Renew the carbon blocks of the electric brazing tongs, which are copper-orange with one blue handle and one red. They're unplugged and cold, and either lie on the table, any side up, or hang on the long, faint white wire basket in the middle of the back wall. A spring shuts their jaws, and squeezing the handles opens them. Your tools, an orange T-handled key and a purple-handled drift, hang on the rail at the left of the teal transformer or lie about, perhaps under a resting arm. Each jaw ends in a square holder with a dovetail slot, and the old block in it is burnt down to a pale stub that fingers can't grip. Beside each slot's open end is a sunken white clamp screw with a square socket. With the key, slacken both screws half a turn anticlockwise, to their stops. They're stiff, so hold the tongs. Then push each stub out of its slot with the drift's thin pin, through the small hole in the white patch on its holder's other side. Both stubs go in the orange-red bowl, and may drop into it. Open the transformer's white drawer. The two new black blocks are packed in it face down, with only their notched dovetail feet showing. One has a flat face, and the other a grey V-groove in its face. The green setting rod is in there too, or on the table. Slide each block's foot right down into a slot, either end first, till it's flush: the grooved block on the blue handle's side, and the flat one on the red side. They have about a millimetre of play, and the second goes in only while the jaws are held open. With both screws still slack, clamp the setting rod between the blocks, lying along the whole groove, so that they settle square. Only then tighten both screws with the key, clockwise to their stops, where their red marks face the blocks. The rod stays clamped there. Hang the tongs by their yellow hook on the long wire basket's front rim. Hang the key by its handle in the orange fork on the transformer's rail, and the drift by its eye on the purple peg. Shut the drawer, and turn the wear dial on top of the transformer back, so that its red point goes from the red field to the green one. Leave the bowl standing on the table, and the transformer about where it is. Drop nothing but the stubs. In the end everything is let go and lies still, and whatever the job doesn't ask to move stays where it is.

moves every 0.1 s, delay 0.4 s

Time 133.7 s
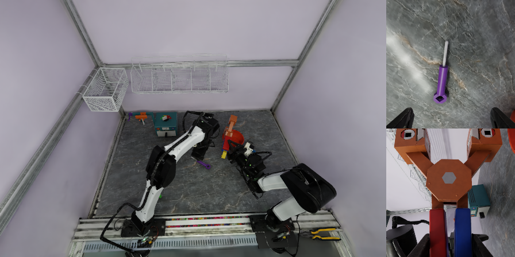C551 R546675367451500587486599492041 L512693358499600506540494591084

L493520486493498504500
L493519486493499504500
L492520486493499504500
L492519486493499504500
L491517486493499504500
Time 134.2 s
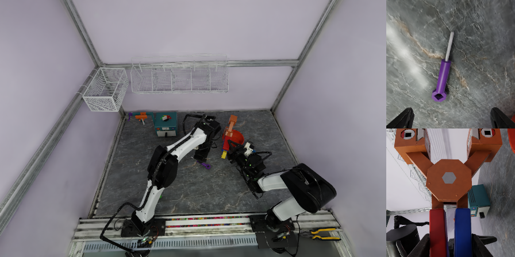C551 R546675367451500587486599492041 L514696357501600505534495594084

L492513486493500504500
L491512486493500504500
L490512486492500505500
L490512486492500505500
L490510487493500504500
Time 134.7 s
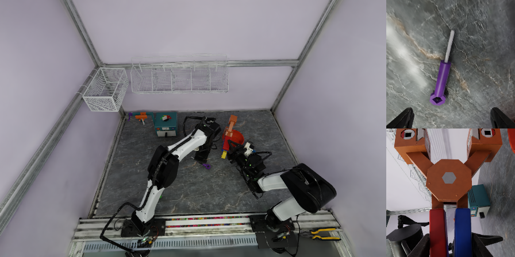C551 R546675367451500587486599492040 L515699357502600505533495594084

L491506489495500504500
L494502493497500502500
L497498497
L499498499
hold
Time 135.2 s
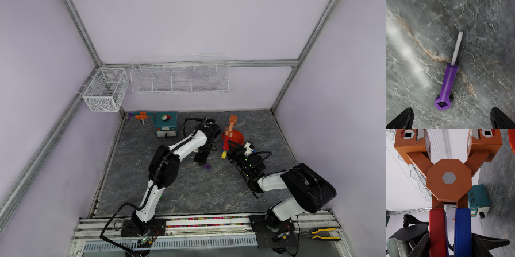C551 R546675367451500587486599492040 L514702355499600500533500594084

hold
L500498501
hold
L500498501
L500498501
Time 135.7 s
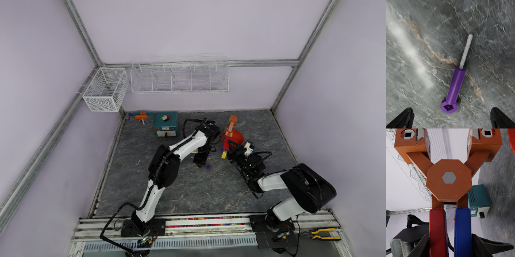C551 R546675367451500587486599492040 L513702353498600498533503594084

L501498501
L501498501
L501498501
L502506502501507500460
L503514503500513500460
L503514503501513500475
L504517504501514499495
L504520504500514500500
L504520504500513500500
L504520504500510500500
L503521503500507500500
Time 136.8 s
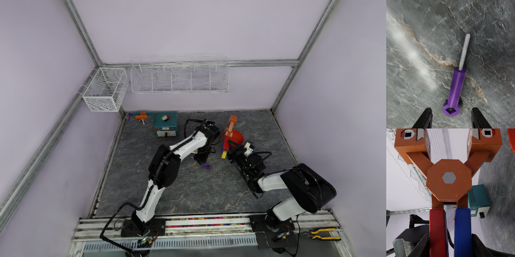C551 R546675367451500587486599492040 L512704353498600498540503592043

L503521503500505500500
L503520503500503500500
L503520503
L502519502
L502517502
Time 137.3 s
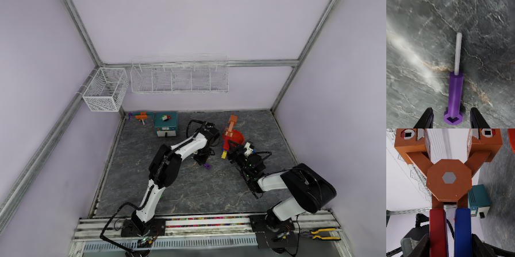C551 R546675367451500587486599492040 L513708353498600499551502586040

L502514502
L502512502
L502511502
L501511501
L501509501
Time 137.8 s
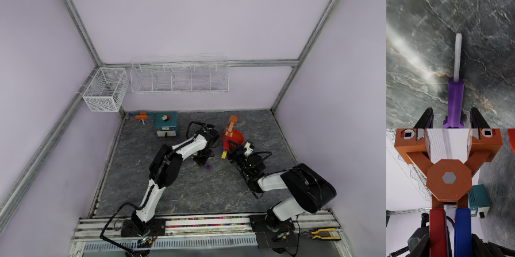C551 R546675367451500587486599492040 L513711353499600499551501586040

L501505501
hold
hold
hold
hold
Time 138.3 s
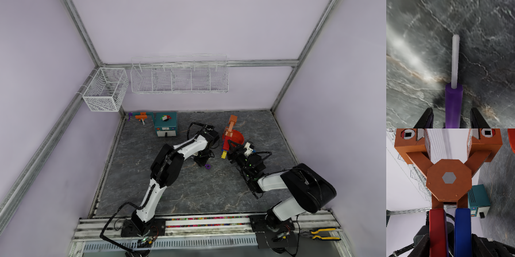C551 R546675367451500587486599492040 L513714354498600498552502585040

L500500500500500500460
L500500500500500500460
L500500500500500500483
L500500500500500500486
L500500500500500500486
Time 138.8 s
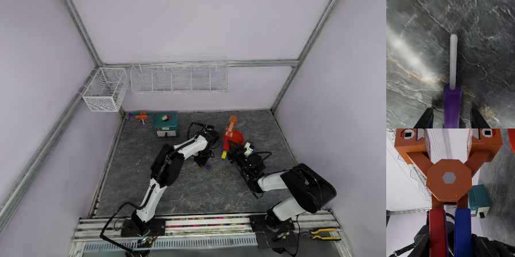C551 R546675367451500587486599492040 L513714354498600499553502585029

L500500500500500500486
L500499500
L500498500
L496493500
L492488500
L492488499500522500490
L494488498500544500490
L495488499500562500490
L496488501501571499490
L498488503501576498490
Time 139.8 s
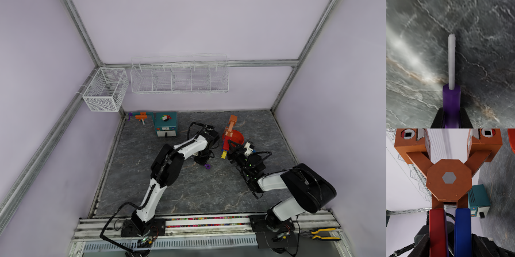C551 R546675367451500587486599492040 L513714354498600498555502584015

L500489504502578497490
L501489505502579496490
L502489505502580496490
L502490505502558496490
L502491504502537497490
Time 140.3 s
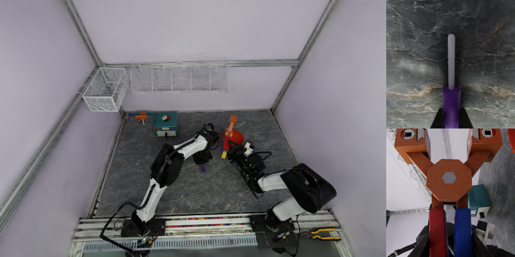C551 R546675367451500587486599492040 L511714352495600497594505535015

L502494504502519497490
L502497504502509497490
L502500503502505497490
L502501502502502497490
L502501502502501497490
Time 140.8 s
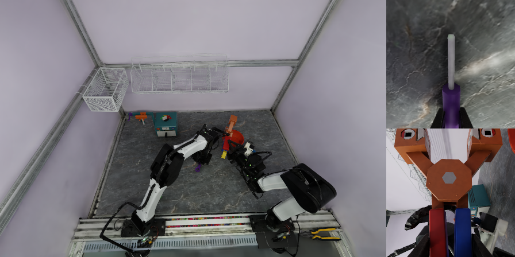C551 R546675367451500587486599492040 L510713353495600498589503455015

L502501502
L502501502
L502501502
L502501502
L502500502
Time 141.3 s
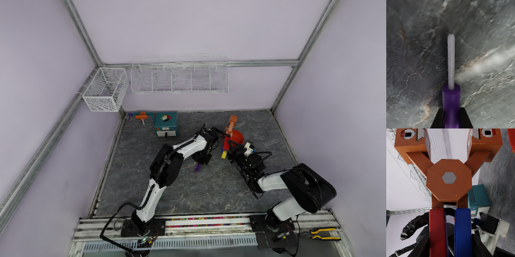C551 R546675367451500587486599492040 L510713353496600499587503450015

L502500502
L502500501
L502500501
L502500501
L502500501
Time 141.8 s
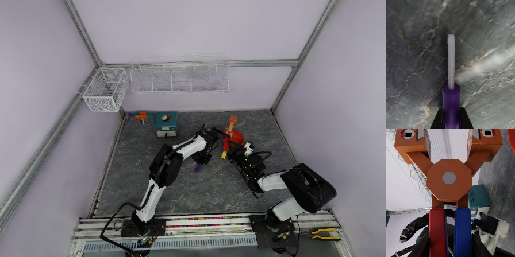C551 R546675367451500587486599492040 L510714353497600499586503450015

L502500501
hold
hold
hold
L498500499
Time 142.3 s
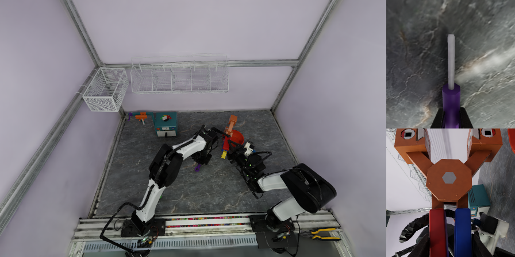C551 R546675367451500587486599492040 L510714354498600500587502450015

L498500499
L497500499
L498498499499500502536
L498497499499500502536
L498489499500500501527
L499481500502500500500
L499476500508500496500
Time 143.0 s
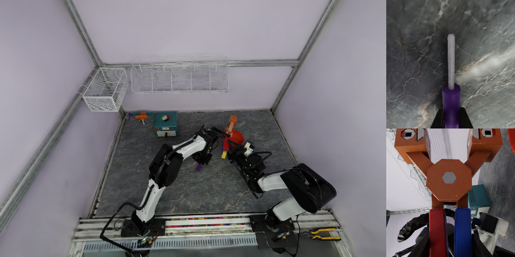C551 R546675367451500587486599492040 L511714354499600500587501450019

L499473499515500492500
L499470498521500488500
L502468503527500484500
L509469509530500482500
L510472512531499482500
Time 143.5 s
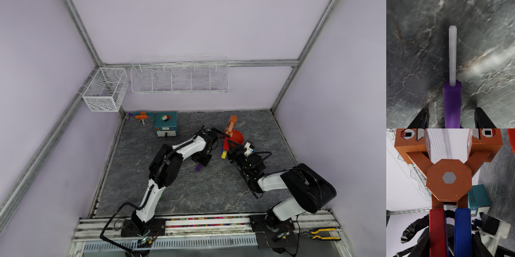C551 R546675367451500587486599492040 L509714352499600500587501450050

L512473515532498481500
L512474516532497480500
L512473516533497480500
L513472518533497479500
L514470518534497478500
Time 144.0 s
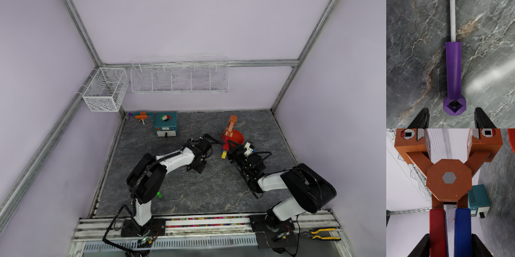C551 R546675367451500587486599492040 L505710346512597521585501448050

L514468518534497477500
L515467518533497478500
L515466519532497478500
L516469521526497482500
L516472521521498485500
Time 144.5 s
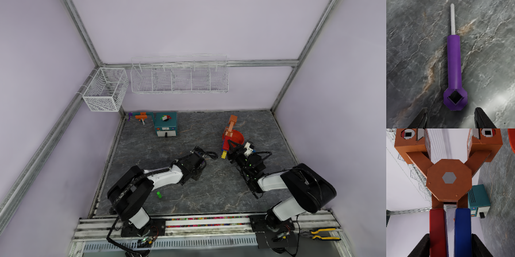C551 R546675367451500587486599492040 L503712342526585547585503448050

L516477521517498487500
L513487516513498491500
L509490512510498493500
L509488512509498494500
L509486512509499493500
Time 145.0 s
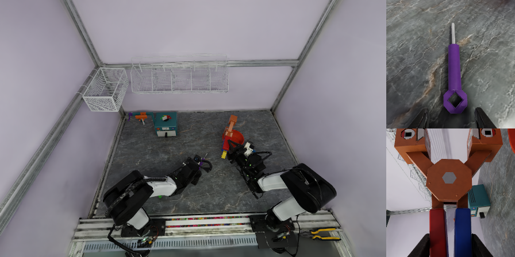C551 R546675367451500587486599492040 L503712343536568564586502449050

L509489511509499494500
L507490510508499495500
L507490510508498495500
L506492508507498496500
L505495508506498497500
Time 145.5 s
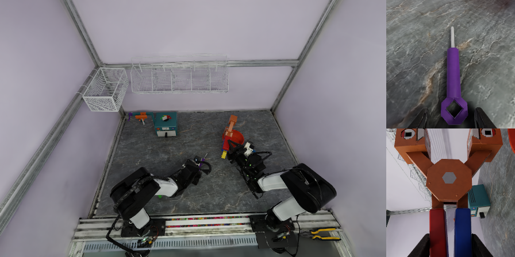C551 R546675367451500587486599492040 L504715344537565566586502450050

L504494506505499497500
L502494505504499498500
L501495504504499499500
L501495504503499499500
L501495504503499499500
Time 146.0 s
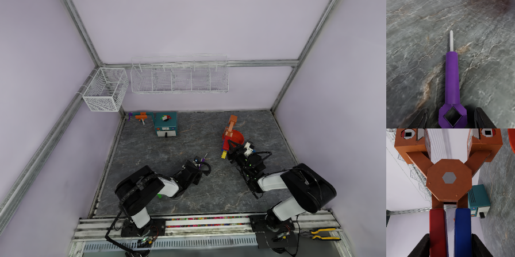C551 R546675367451500587486599492040 L506715346539562568587501450050

L501495504503499499500
L501495504503499499500
L501495504503499499500
L501495503
L502495503
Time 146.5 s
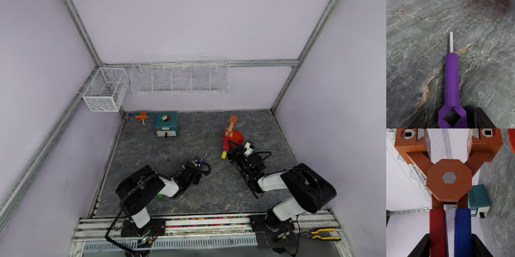C551 R546675367451500587486599492040 L506715346539561569587501450050

L502495502
L503496501
L503496501
L502497501
L502498501
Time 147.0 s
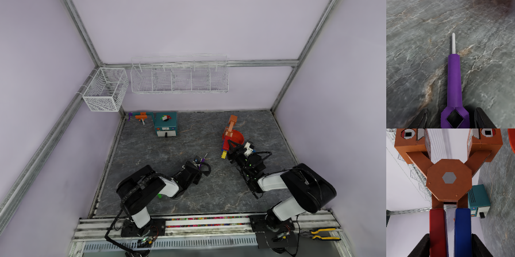C551 R546675367451500587486599492040 L505715347538560570587502451050

L501498500
hold
hold
L501499500500500500463
L501499500500500500463
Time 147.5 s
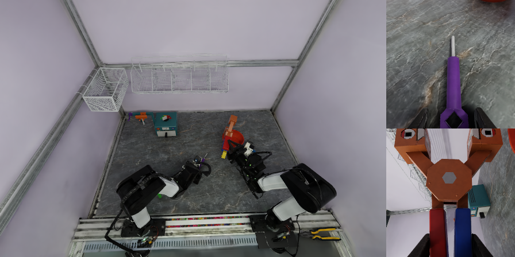C551 R546675367451500587486599492040 L506714347539559571587502451050

L501499500500500500480
L500499501500500500486
L500499501500500500486
L500499501500500500486
hold
hold
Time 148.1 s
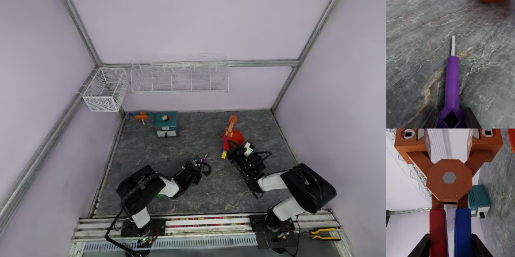C551 R546675367451500587486599492040 L506714347539559571587502451028

L500495501
L500491501
L501482502501501500490
L502474505502502500490
L503470514507508503490
L503471522510513505490
L502475528512517509490
L505476529514520510490
L509473529516523510490
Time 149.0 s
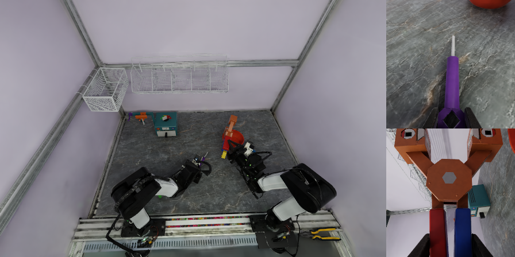C551 R546675367451500587486599492040 L506709347540558571586503450028

L510474529516524510490
L511476529516525510490
L511478528516525510490
L511479527516526511490
L511479526516526511490
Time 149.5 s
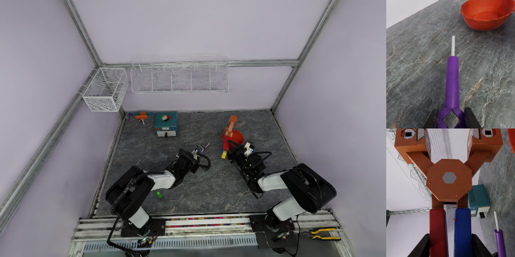C551 R546675367451500587486599492040 L505699360546551573576520438028

L511478526516526510490
L511479525516526510490
L510480525516526510490
L509481524515526510490
L509481524515526510490
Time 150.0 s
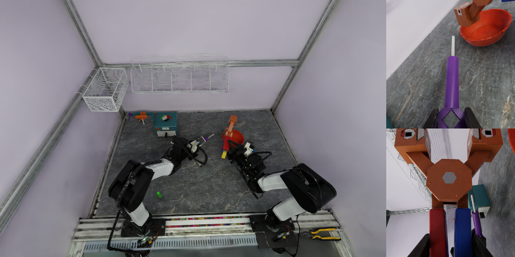C551 R546675367451500587486599492040 L506689374558543569556541428028

L509481523515526510490
L509483522514526510490
L508485521514526511490
L507486520513526511490
L506487520513526510490
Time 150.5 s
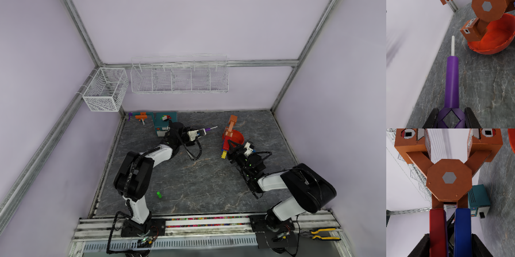C551 R546675367451500587486599492040 L508678389570537562530563428028

L505488519512526510490
L504490518511525510490
L505492516510525510490
L505494514509524510490
L510502504504520508490
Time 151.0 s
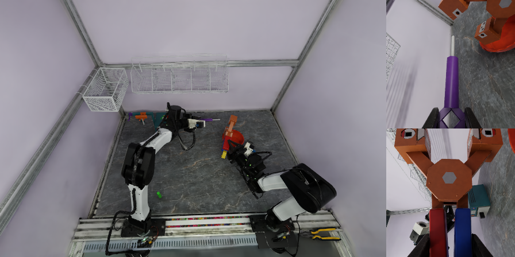C551 R546675367451500587486599492040 L509667403579535550503580440028

L515510493499516506490
L512517486495511504490
L514517485494508501490
L516514485494506500490
L517512486494505499490
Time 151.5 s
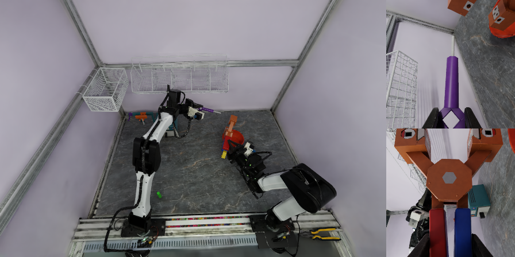C551 R546675367451500587486599492040 L512658415585536539480590460028

L515512488494504499490
L512512490494503499490
L511511492495502499490
L510511493495502499490
L511510494495501499490
